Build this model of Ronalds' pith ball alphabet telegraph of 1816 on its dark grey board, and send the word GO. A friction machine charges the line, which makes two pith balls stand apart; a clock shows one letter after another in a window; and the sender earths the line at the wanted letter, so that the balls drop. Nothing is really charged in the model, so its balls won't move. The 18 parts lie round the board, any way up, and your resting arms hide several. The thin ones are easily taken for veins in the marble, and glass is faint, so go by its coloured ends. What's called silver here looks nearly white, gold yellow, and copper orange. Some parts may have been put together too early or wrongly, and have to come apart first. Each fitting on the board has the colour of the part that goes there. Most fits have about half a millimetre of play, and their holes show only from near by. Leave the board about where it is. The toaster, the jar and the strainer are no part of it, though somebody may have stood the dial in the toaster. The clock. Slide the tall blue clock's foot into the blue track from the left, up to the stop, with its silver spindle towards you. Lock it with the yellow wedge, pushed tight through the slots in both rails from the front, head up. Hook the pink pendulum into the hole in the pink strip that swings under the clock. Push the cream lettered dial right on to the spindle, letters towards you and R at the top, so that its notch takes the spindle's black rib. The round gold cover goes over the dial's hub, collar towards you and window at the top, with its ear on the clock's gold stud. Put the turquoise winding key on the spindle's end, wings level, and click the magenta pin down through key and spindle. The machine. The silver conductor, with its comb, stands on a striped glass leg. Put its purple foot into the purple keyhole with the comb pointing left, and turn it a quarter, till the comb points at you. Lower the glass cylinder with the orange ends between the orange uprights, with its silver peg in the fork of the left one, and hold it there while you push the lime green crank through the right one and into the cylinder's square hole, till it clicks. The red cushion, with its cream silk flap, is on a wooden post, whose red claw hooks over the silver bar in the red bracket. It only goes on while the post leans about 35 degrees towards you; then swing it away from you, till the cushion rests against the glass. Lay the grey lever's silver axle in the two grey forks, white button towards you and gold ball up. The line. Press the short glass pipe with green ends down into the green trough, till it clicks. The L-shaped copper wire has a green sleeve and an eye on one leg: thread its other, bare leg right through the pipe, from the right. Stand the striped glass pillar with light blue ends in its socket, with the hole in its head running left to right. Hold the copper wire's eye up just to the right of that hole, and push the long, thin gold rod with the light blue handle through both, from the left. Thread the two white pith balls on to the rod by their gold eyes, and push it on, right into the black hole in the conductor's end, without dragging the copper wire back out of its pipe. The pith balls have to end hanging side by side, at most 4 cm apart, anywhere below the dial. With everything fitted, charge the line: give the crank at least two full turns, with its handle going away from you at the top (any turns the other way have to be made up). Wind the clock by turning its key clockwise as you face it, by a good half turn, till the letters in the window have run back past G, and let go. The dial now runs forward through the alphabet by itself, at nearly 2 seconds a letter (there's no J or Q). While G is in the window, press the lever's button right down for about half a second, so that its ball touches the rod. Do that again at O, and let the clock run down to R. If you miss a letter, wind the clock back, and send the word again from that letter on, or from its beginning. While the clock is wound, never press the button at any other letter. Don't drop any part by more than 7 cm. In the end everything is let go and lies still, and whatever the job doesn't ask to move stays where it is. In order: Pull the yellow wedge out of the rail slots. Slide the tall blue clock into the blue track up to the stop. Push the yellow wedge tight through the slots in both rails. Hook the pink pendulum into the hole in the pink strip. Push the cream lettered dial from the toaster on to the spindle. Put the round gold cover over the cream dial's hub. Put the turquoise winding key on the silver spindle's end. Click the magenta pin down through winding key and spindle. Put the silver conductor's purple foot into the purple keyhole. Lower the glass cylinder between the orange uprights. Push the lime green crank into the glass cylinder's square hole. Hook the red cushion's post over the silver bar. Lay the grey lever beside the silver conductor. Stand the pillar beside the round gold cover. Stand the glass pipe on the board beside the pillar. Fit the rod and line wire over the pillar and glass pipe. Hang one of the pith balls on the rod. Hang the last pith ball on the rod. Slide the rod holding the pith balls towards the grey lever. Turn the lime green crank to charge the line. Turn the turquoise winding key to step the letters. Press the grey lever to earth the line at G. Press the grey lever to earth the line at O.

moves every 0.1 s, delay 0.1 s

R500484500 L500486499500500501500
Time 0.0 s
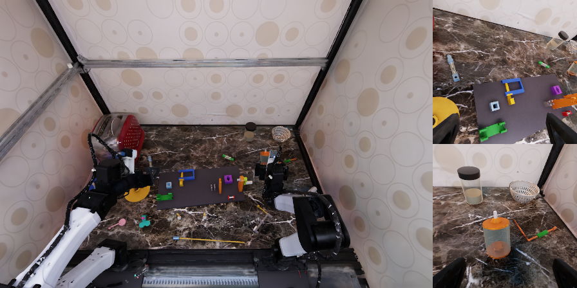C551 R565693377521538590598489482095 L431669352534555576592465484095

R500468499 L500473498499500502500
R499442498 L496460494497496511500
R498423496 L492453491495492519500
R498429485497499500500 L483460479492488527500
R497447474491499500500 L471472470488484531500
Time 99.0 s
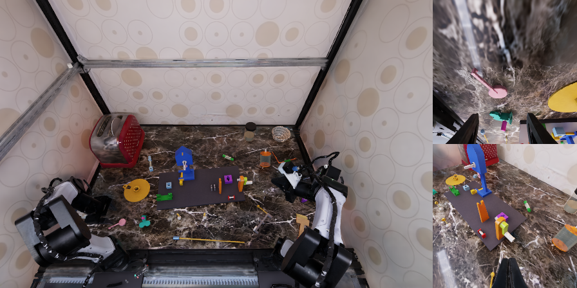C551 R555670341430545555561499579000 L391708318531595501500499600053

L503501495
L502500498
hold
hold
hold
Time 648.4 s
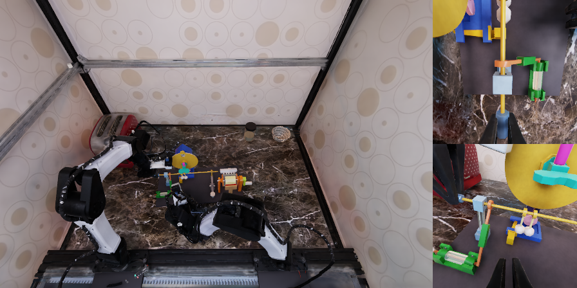C551 R460701347469526592593490534008 L431697361524597504508502400012

R523497505486463480505
R520502502486464480500
R516507498486465480500
R516511496486467481500
R516512495486469482500
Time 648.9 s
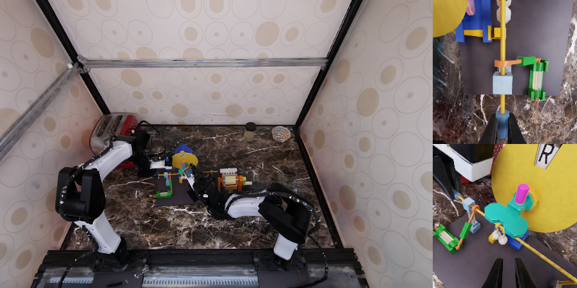C551 R472691354446544572573483566013 L431697361524597504508502400012

R514508496487470483500
R512501497488471486506
R512499497488471487506
R513501496488472487505
R514502495487472487500
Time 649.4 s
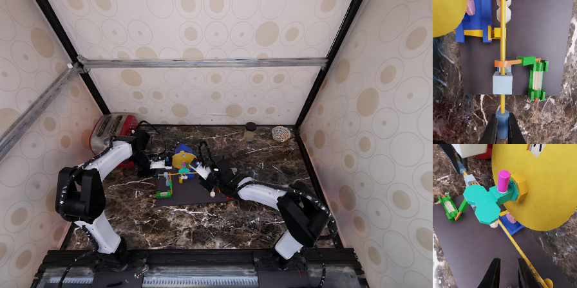C551 R481689359438561548549482585019 L431697361524597504508502400012

R515504494486471487500
R516510493485471486500
R516517493483470485500
R516520491482470484500
R511522493483472486500
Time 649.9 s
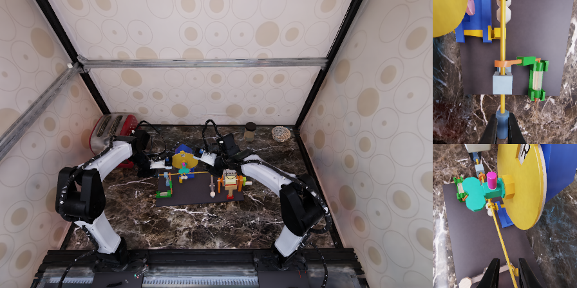C551 R487683365437573525521485597020 L431697361524597504508502400012

R508524493484474487500
R499529491486479490500
R492533490488483492500
R488533489490489495500
R487530491492494498500
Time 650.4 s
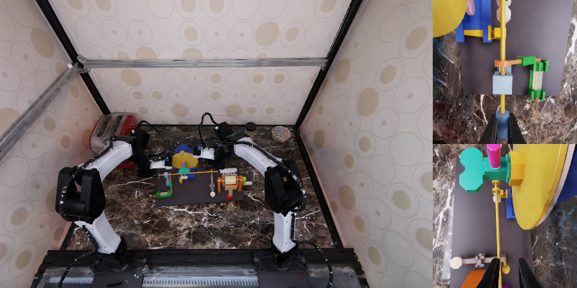C551 R487688369443582504497493600020 L431697361524597504508502400012

R485528489493496499500
R485528490494497500500
R489527491493497499500
R493526492493498499500
R496522493493499499500
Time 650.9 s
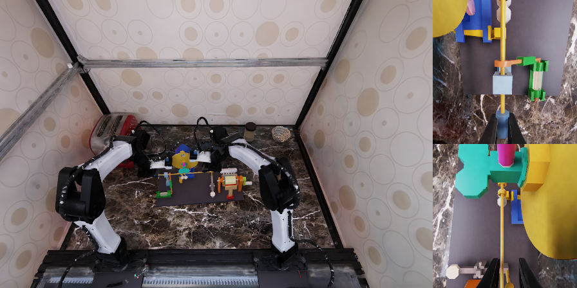C551 R484692367444583501492494600020 L431697361524597504508502400012

R496518493493499499500
R496517492493499499500
R497517492493499499500
R497515492494499499500
R498510493495499500500
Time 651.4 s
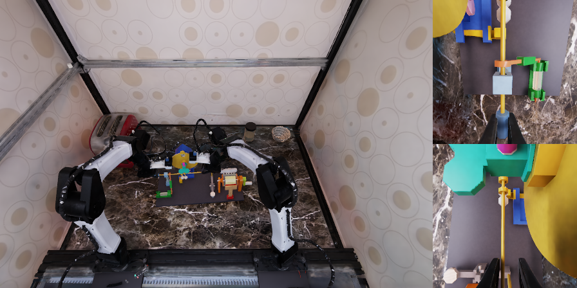C551 R483696367445583498492496600020 L431697361524597503508501400012

R499504495497500500500
R500502497
R501501498
R501501498
R501501499
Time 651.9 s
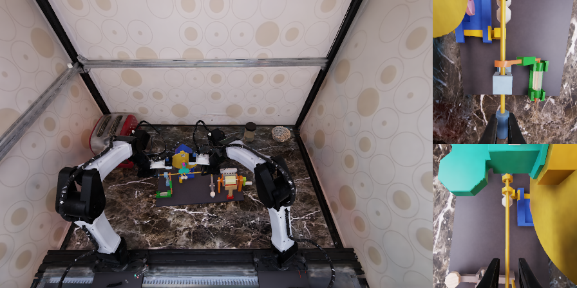C551 R482697366445583496492499600020 L431697361524597503508501400012

hold
R501500500500500500479
R501500500500500500479
R500500500500500500493
hold
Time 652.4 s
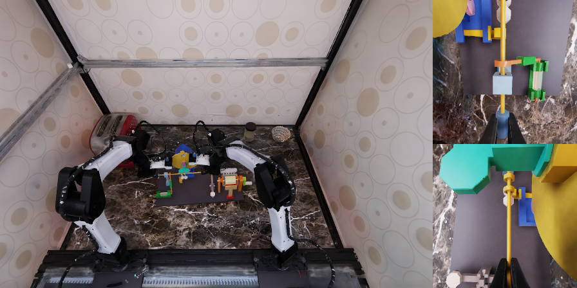C551 R483697366445583495491500600003 L431697361524597503508501400012

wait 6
L500500500500500500514
L500500500500500500509
L500500500500500500507
L498499500
L498498500
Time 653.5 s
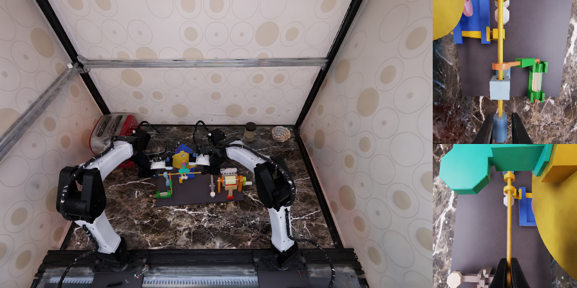C551 R483697365445583495492500600003 L431697361524597503508501400021

L498498500
L499498500
L499498500
L499498500
L499498500
L499498500
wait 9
R502499502
R504498503 L501500500
R503498503
R503498502
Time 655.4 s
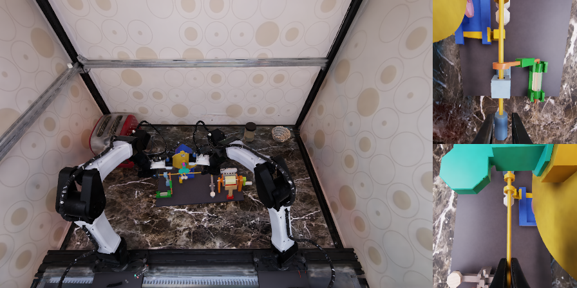C551 R483697365445583495492500600003 L431697361525597503508501400021

R502498501
R502498502
R502498502
R502498502
R502498501
R501498502
R501498502
R500498502
hold
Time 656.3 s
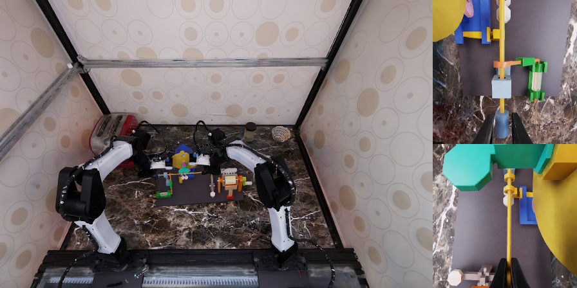C551 R483697365445583495491501600003 L431697361525597503508501400021

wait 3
R500499501
R501500501 L501500501
R502499501 L502500500
R502499501 L502500501
R503499501 L503500501
R503499500 L504500501
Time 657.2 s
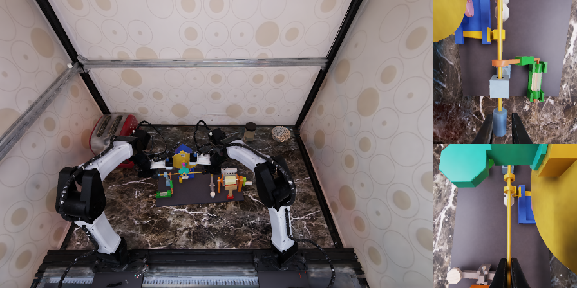C551 R484697366445584495491500600003 L431697361525597503508501400021

R504499500 L504500501
R505499500 L504500502
R505499499 L504500502
R505499499 L504500502
R505499499 L504500503
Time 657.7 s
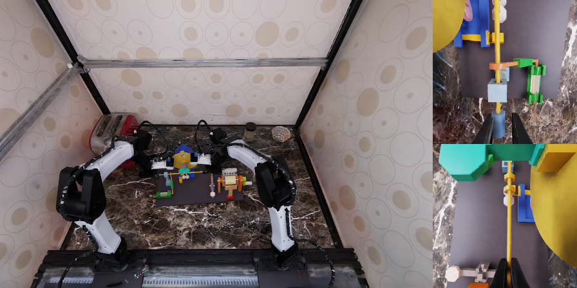C551 R484697366445583495490500600003 L433697360525597503508501400021

R506499498 L505500503
R507499498 L505500503
R507499498 L506501503
R507499498 L506501503
R508499498 L505501503
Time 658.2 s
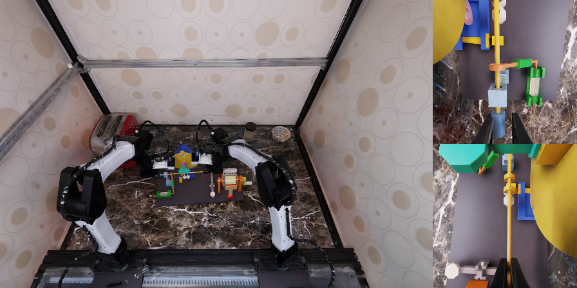C551 R485697367445583495490500599003 L434696360524597503508501400021

R507499498 L504502502
R507499498 L502502502
R507499498 L502502502
R507499498 L502502502
R507499497 L502502502
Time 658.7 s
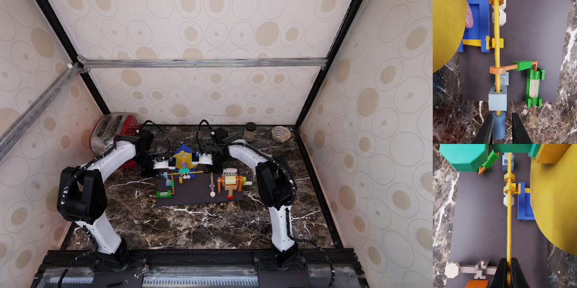C551 R486697367445583495490500599003 L435696360524597503508501400021

R506499498 L502502502
R506500499 L501502502
R505500500 L500503502
R505501500 L500502502
R500500500500500500497 L500500500
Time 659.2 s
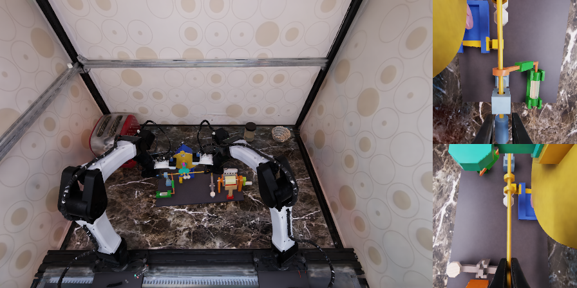C551 R486697366444583495490499599003 L435697361524597503508501400021

L500500500
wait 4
R498500500 L497500499
R495500500 L494500499
R493501499500501499497 L491500499
R491501499 L490500499
R489501499499502499497 L488500498
R489501499 L490500498
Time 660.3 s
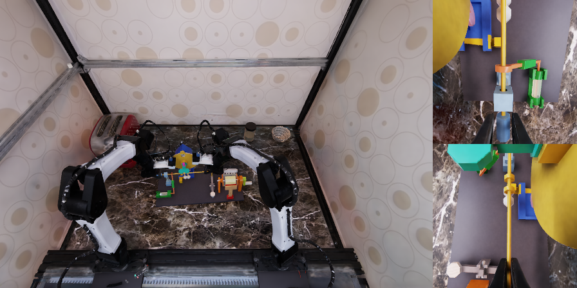C551 R486697366444583495490500600003 L434697361524597503509501400021

R489501499 L493499497
R489500499 L496500496
R492500500 L499500496
R495500501 L502499496
R496500502 L502499496
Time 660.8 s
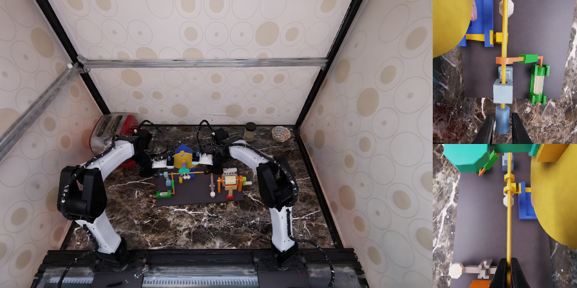C551 R486697366445583495492501600003 L433697362524597504509501400021

R494500501 L501499496
R494500501 L500500497
R494500501 L500499497
R494500501 L500499497
R494500501 L500500497
R495501502 L500499497
R496501503 L500499498
R496501504
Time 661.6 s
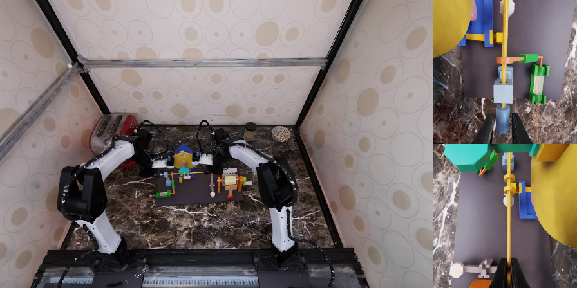C551 R486697366445583494492502600003 L433697362524597504509501400021

R497501504
R498501503
R498500503
R498500503
R498499502
R498499501
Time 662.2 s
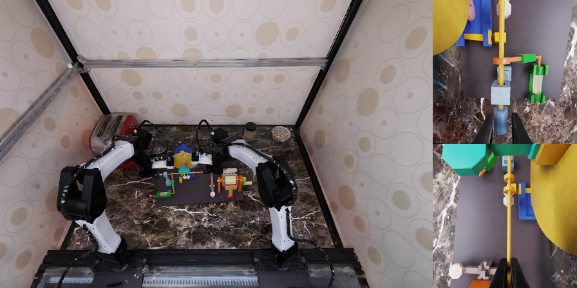C551 R486697366445583494492502600003 L433697361524597503508501400021

R498500499
R498500499 L501500500
R498501499
R499502500
R500502501
R501502502
R501502502
R501501502 L502500500
R501500501 L503500500
R502500500 L503500500
R502501499 L503500501
